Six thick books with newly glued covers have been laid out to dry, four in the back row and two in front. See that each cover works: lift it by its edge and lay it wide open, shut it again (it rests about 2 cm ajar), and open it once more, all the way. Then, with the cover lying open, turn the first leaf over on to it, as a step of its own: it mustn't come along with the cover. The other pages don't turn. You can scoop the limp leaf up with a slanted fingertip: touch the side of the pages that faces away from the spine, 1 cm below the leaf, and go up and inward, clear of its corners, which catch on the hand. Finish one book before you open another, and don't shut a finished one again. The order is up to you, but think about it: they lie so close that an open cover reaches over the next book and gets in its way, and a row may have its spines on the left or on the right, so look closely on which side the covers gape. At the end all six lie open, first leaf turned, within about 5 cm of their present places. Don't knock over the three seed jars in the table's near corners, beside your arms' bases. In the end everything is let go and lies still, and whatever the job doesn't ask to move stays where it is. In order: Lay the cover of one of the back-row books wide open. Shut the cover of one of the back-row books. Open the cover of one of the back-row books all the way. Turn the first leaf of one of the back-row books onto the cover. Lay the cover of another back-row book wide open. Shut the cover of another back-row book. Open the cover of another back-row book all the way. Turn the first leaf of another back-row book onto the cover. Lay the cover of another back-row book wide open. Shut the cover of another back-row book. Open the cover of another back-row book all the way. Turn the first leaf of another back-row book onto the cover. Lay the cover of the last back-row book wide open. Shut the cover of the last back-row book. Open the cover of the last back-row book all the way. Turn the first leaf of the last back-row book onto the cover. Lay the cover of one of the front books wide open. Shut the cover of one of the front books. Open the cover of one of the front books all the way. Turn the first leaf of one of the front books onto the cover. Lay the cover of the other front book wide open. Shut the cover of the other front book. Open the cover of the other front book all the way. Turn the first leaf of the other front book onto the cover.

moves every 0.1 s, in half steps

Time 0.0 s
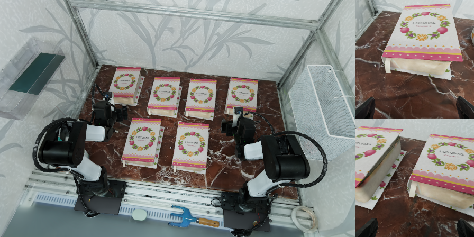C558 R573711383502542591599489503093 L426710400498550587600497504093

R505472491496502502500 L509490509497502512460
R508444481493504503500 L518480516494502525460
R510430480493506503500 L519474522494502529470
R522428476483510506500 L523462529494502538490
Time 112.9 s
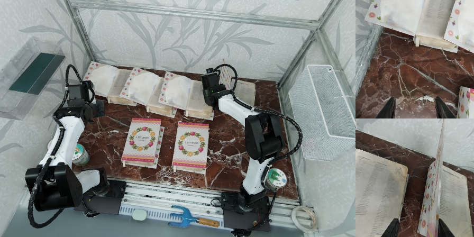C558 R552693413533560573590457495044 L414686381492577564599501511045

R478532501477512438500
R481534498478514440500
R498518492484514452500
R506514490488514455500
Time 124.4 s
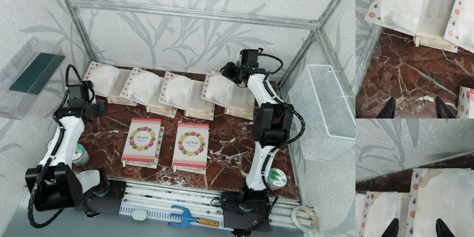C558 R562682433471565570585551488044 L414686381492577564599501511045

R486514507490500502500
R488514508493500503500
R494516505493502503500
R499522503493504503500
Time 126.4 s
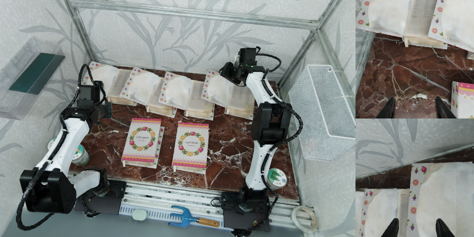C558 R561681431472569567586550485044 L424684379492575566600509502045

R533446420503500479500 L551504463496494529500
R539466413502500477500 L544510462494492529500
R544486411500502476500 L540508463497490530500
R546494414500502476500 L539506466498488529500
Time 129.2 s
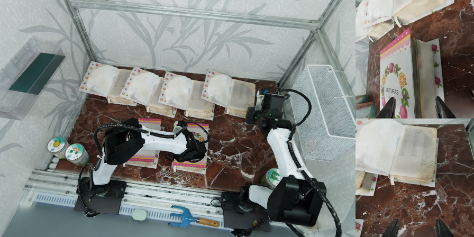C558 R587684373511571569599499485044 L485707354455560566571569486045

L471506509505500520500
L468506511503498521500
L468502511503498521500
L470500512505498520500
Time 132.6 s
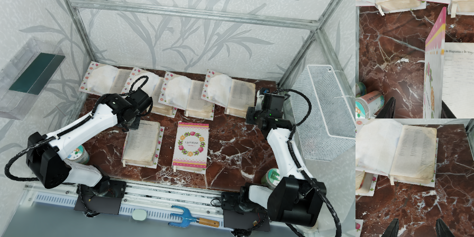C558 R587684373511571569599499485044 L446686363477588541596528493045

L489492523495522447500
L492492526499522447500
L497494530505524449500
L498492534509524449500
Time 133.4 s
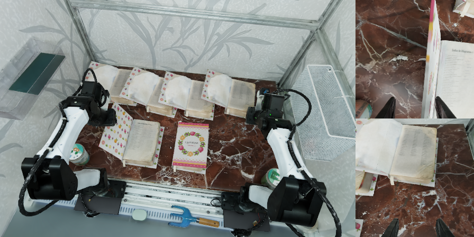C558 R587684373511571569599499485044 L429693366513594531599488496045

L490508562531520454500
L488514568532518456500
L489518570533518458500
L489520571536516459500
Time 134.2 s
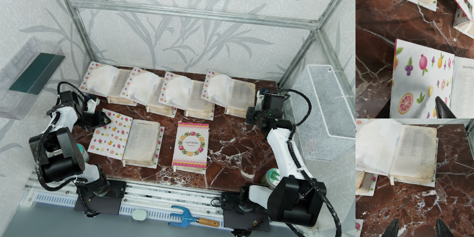C558 R587684373511571569599499485044 L420707373540584537591458498045

L504494551533510480500
L506486550532510483500
L508482549533510485500
L506486546531508485500
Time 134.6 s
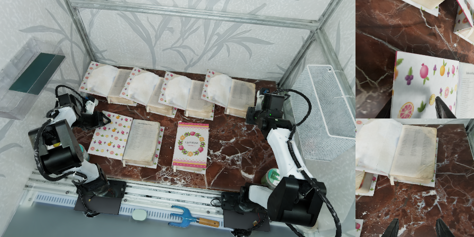C558 R587684373511571569599499485044 L419710376545580540588452498045

L507488543529508486500
L508486540530508488500
L506486541530508488500
L503488539528508489500
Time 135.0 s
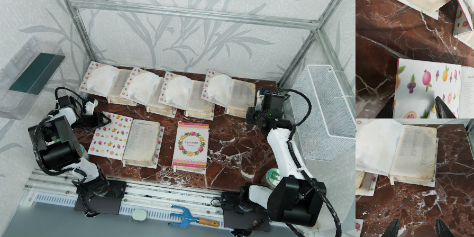C558 R587684373511571569599499485044 L419713378549577542585448498045

L502486537526506490500
L503482534526508494500
L503482534526508499500
L502482532524508500500
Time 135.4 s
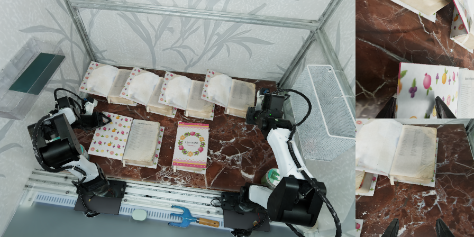C558 R587684373511571569599499485044 L419713378551574543583444497045

L501482530524508500500
L502482528522506501500
L501482526521506501500
L502484519515504499500
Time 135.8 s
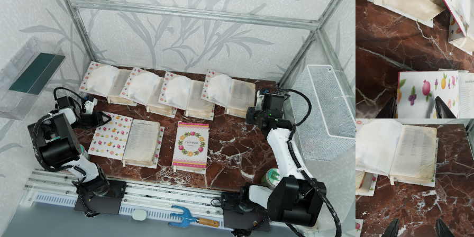C558 R587684373511571569599499485044 L419712381552572547583445492045

L503486512511504499500
L503490507506502499500
L503494501
L502496499
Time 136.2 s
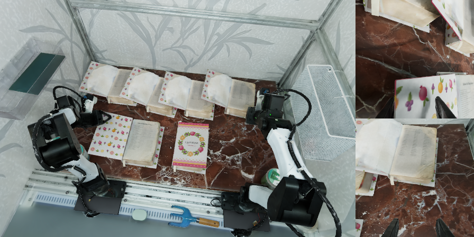C558 R587684373511571569599499485044 L419711382552570549583445489045

hold
hold
L506474490497502508500
L511450481496504515500
L518432472494506525500
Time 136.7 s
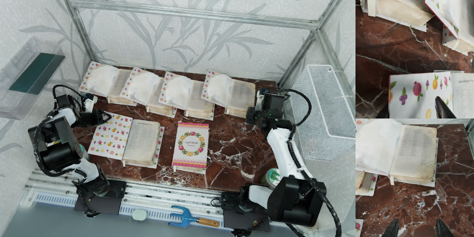C558 R587684373511571569599499485044 L420707381551571549584448488045

L521426470492506530500
L527436463487506533500
L529446458483502535500
L534456455481498535500
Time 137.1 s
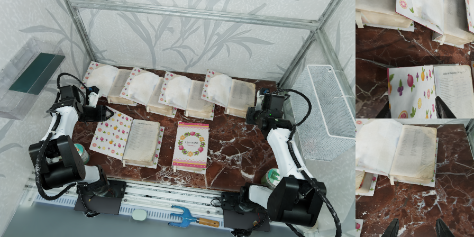C558 R587684373511571569599499485044 L426695377542578546591462480045

L536460454482496537500
L537464456483492539500
L534468460486490540500
L529474464488486541500
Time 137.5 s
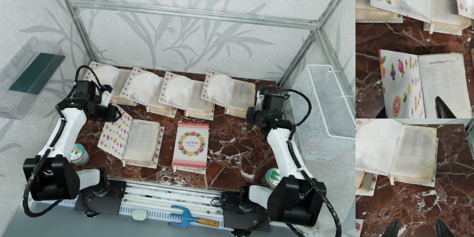C558 R587684373511571569599499485044 L437688371531586540594478476045

L523478469491482542500
L518480476496480544500
L516480482501480544500
L516482486505478544500
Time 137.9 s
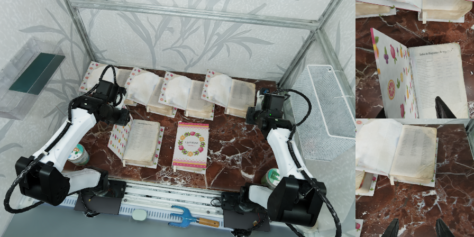C558 R587684373511571569599499485044 L446686365516591538596494474045

L517486490507476543500
L519492493509476547500
L520498495511476548500
L525502497518476551500
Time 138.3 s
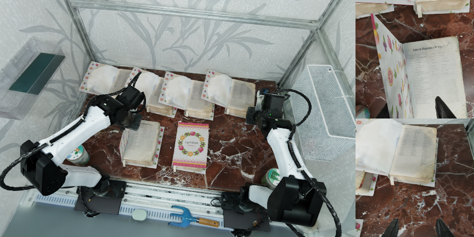C558 R587684373511571569599499485044 L456687361497592538595514474045

L528506498523476553500
L529512502527478553500
L528514507531478552500
L524520509535482550500
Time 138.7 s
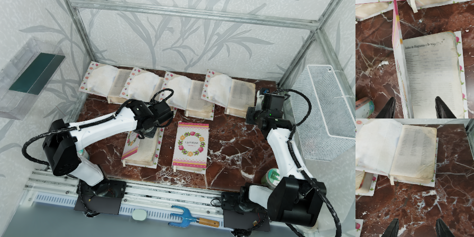C558 R587684373511571569599499485044 L465693358475587543590537477045

L525522510536486549500
L519528511537490551500
L513528514537492551500
L502512514532494540500
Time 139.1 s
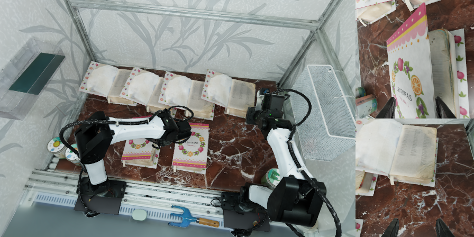C558 R587684373511571569599499485044 L472703357457575550580558483045

L496506515530498536500
L492498515530500535500
L493502514529504537500
L493502514524506537500
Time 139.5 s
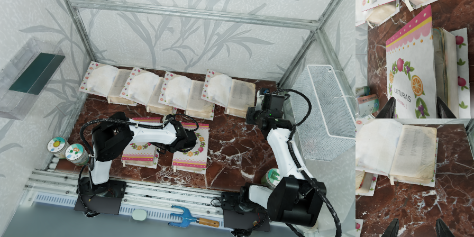C558 R587684373511571569599499485044 L473708357448566555573567488045

L491490513521504530500
L487486515518504525500
L485484516516504519500
L485484516514504520500
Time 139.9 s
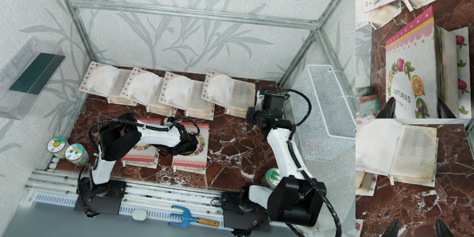C558 R587684373511571569599499485044 L474709357446562557570570490045

L489488514513506518500
L495492513513506518500
L499494512513504518500
L499494512512504516500
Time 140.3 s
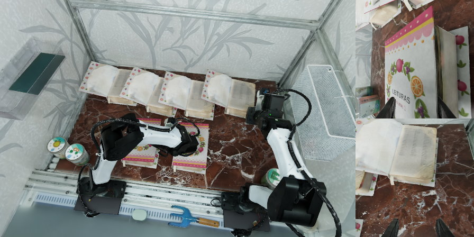C558 R587684373511571569599499485044 L474711357445561557569572491045

L499490512511504515500
L497486512510504513500
L497486512510504513500
L497486512510506513500
L497486512510506513500
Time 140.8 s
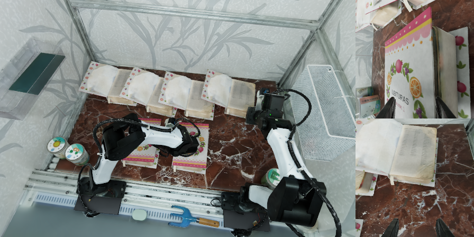C558 R587684373511571569599499485044 L474711357444559558568573491045

L496486511510504513500
L497488508507504510500
L497490504505502506500
L496492502
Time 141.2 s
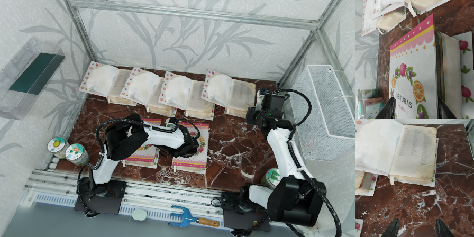C558 R587684373511571569599499485044 L474709359443555561565576493045

L497496499
L497498499
hold
hold
L500480500
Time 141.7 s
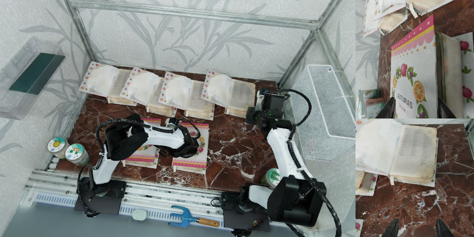C558 R587684373511571569599499485044 L474709359442554562564576493045

L502460499
L491444500493498486500
L479438503487496468500
L464430504483494455500
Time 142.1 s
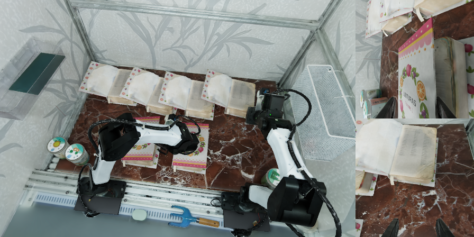C558 R587684373511571569599499485044 L473701359446558560569572492045

L456434505479494450500
L454450506475496452500
L457464507473500453500
L457472507475504452500
